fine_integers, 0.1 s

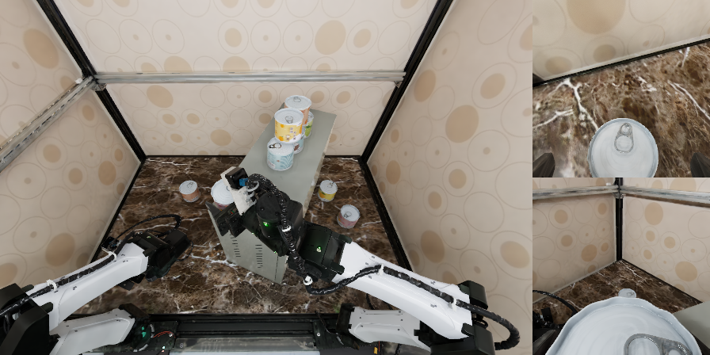R 236 29 389, 70 69 -16, 70 -71 -1, 88. L 188 364 119, 29 80 -53, 94 -34 0, 97. Camera -57 -59 799, 64 -1 -77, -2 -100 0
23619,2881,38934,-19197,-7822,-16352,8808,18762,36367,11860,-19134,-13519,-10683,9661

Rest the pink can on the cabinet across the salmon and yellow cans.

23712,2997,38579,-19111,-8048,-16314,8451,18762,36367,11860,-19134,-13519,-10683,9760
